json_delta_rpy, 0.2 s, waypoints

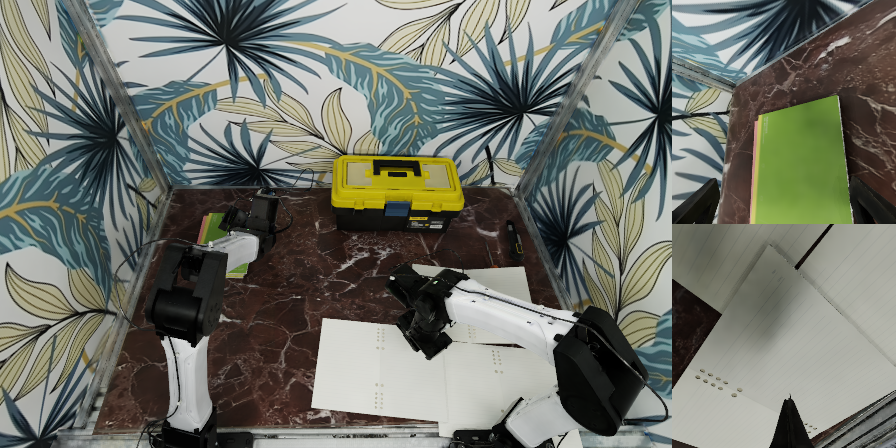R 193 -145 70, -2 0 -100, -84 -55 2, 0. L 528 285 93, 70 45 -55, 0 -77 -64, 94. Camera -116 48 897, 62 -2 -78, -1 -100 1

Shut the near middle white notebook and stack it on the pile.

{"right": {"position": {"x": 1.7, "y": -1.0, "z": 2.1}, "rotation": {"roll": 0.0, "pitch": -0.7, "yaw": 0.2}}, "left": {"position": {"x": -13.4, "y": -9.3, "z": -10.8}, "rotation": {"roll": 0.5, "pitch": 3.4, "yaw": 1.0}, "grip": 1.00}}
